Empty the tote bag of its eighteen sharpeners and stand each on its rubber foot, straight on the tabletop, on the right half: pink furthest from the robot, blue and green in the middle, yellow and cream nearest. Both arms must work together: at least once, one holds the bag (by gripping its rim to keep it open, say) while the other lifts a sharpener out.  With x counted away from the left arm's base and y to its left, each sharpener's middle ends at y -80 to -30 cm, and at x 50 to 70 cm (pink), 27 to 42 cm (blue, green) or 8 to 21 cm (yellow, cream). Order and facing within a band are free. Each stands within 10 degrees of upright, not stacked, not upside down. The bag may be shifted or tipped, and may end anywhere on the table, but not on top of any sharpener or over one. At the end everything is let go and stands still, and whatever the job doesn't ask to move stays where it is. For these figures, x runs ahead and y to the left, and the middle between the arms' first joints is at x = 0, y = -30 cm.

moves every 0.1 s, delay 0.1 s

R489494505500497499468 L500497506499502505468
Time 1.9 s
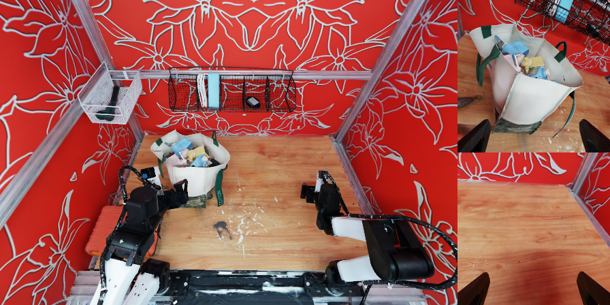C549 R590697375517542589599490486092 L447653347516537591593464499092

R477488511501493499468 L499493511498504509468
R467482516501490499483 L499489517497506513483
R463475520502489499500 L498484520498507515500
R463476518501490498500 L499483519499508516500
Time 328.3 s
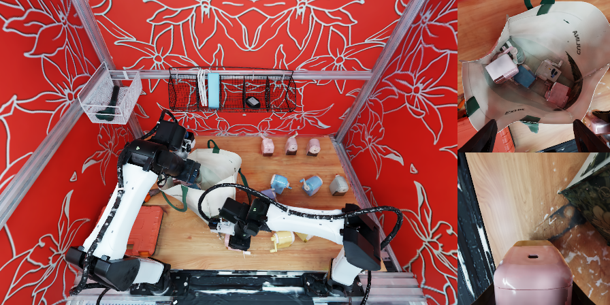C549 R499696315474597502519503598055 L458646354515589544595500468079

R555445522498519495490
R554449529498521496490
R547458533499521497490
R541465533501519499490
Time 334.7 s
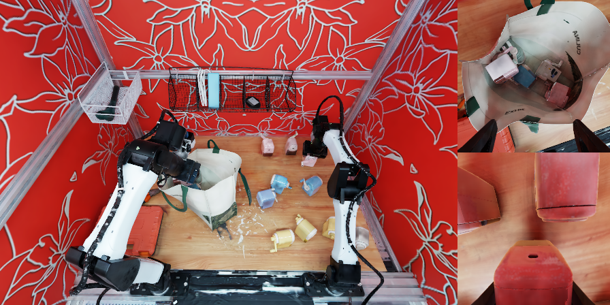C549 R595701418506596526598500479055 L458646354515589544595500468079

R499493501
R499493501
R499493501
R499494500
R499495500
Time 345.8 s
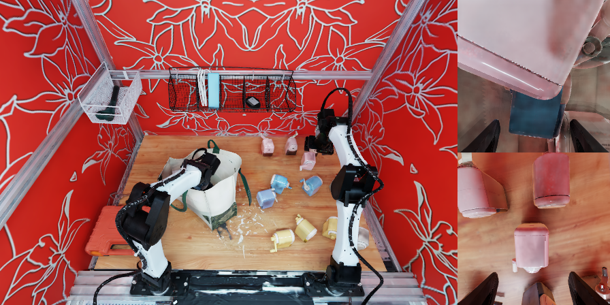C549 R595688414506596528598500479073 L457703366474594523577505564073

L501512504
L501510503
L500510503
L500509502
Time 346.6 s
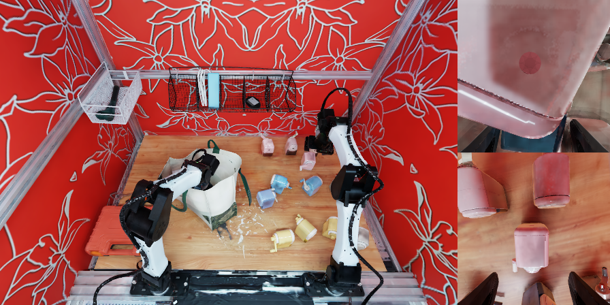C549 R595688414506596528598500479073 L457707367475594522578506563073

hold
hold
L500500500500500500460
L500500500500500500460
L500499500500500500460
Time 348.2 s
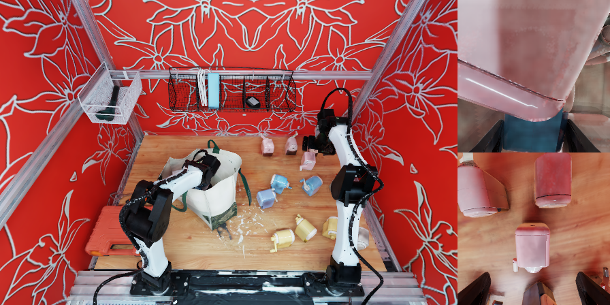C549 R595689413504596527598501480090 L458706365476595520578507562062

R479480480501488510500 L524450500505504490490
R481473485504489509500 L522453508506504490490
R481471484505489509500 L525452510507506488490
R480474482504489509500 L528450511507507487490
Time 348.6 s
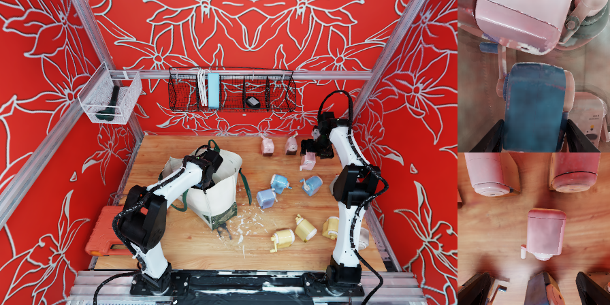C549 R590688408495597524599508488090 L462696363481596520580503560062

R482479482503489508500 L528453513508508487490
R481478481503489509500 L529449514509509486490
R480478479503489510500 L528448513508510486490
R481478479503490509500 L527451512508509487490
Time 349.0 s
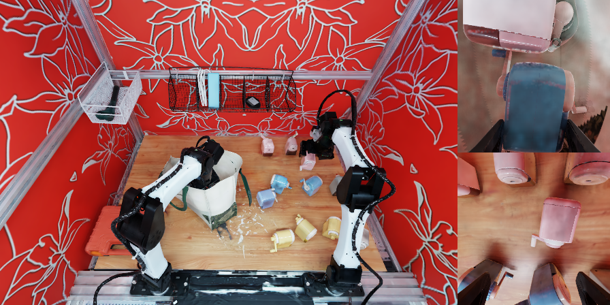C549 R586686404487596524599514495090 L468686365492597522583494556062

R480476478504489510500 L528449513509510487490
R479476476504489510500 L527453509506510488490
R481478477504490510500 L523459505504509490490
R480478476504489510500 L524460506503509489490
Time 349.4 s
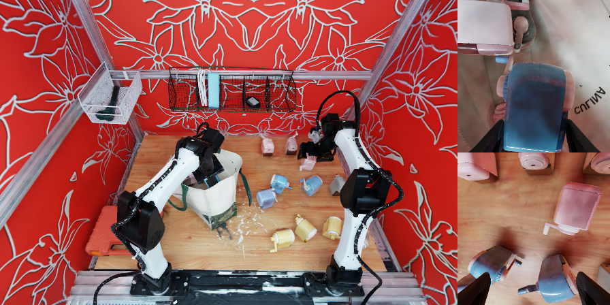C549 R582682398479595523598521502090 L476672369506596529585480548062

R479478474504489511500 L525462505502509489490
R480480476504490510500 L523467504502508490490
R479480474504490511500 L524463505503509489490
R478479472505489511500 L524460504503509489490
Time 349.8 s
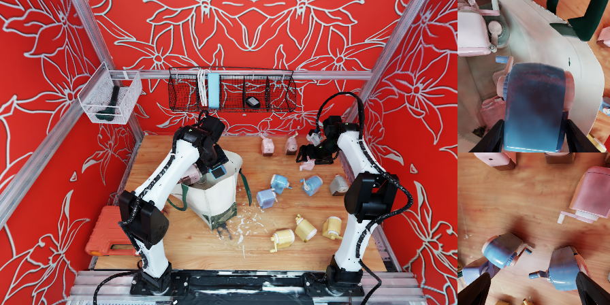C549 R578680392470593522595528509090 L482662372517594530586471542062

R479481473504490510500 L523463505503508490490
R478480472504489511500 L524462503504509489490
R477480471505488512500 L526462499503510489490
R480483473504490511500 L523467498503509491490
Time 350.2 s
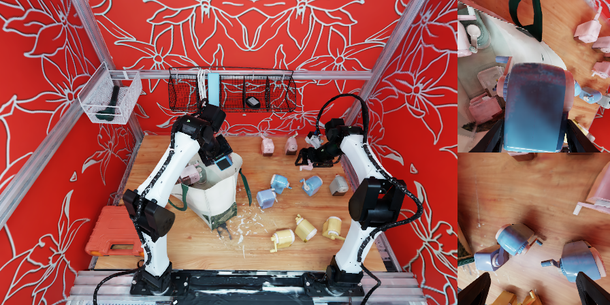C549 R574677385462590521592535516090 L487651374528591531585462536062

R478483472504490511500 L527471487507509492490
R477483471504489511500 L529478474510510494490
R479485472504490510500 L528479472511509495490
R477484469504489512500 L527469474521509493490
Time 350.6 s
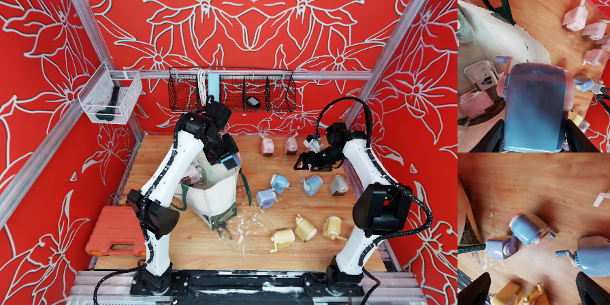C549 R570675379455587519588541523090 L494649369533590528587459528062

R474483466505487513500 L526463478528508491490
R471484463505486514500 L523467481532507492490
R469483462506485515500 L526466487535508492490
R470483463506485515500 L525469498537507492490
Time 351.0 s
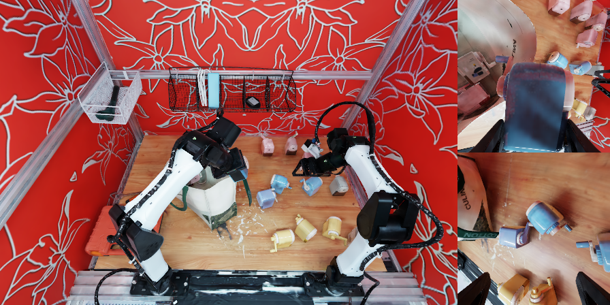C549 R565673370446583516582548531090 L501647356538585536589456511062

R470484464506486515500 L524471503537506493490
R471484464506486515500 L524473506538505493490
R472485464506486516500 L525471506538505492490
R473485465506486516500 L526472506539504492490
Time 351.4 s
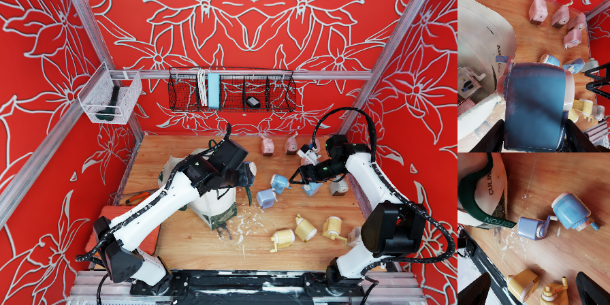C549 R559671362437576513573554541090 L506651351541575552590457490062

R473485465506486516500 L526471506539504492490
R473485465507486516500 L528475505539502492490
R474484465507487516500 L529478504539501492490
R477485468507488516500 L528482502537499491490
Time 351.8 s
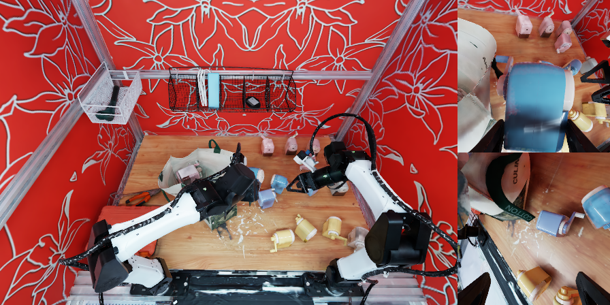C549 R553670353428569508562559551090 L513657348544561566590467471062

R480485471506489515500 L527484500535498490490
R483487476505491514500 L522478502530497489490
R485488479505492512500 L520481500527496489490
R487488481504493511500 L519488498524496489490
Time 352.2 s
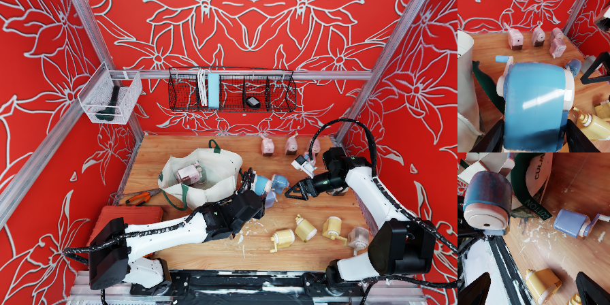C549 R549669347422562504553562558090 L519666345545546577589479460062

R488488482504494510500 L517495494521496490490
R490489484503495509500 L514501491518496491490
R491490486502496507500 L512497492516495490490
R492490488502497507500 L510493493514495489490
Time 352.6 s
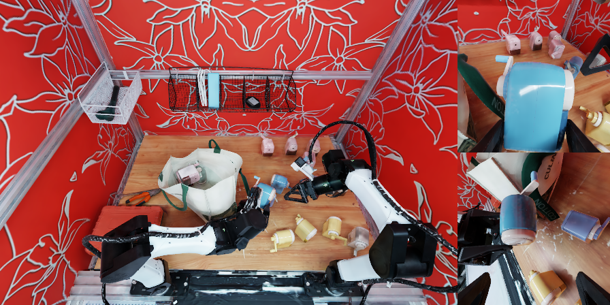C549 R547668345419559503548563561090 L523676341544536582590489457062

R493491489502497506500 L508490494512496488490
R494491489501497506500 L506483498510496488490
R494492489501497506500 L504482498508497488490
R495493490501498505500 L505483498507497489490
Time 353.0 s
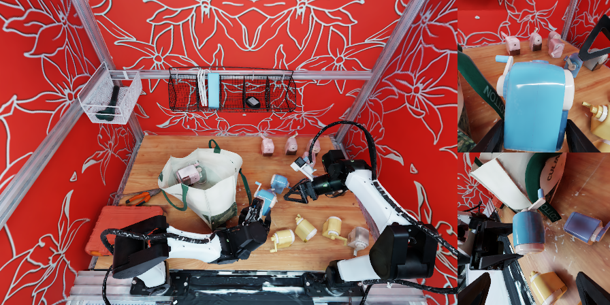C549 R547667345418558503547563562090 L525681338543530585590492457062

R496495492500498503500 L504487496507498490490
R498497495 L504490496506498491490
L503490496505498491490
L504487497505498491490
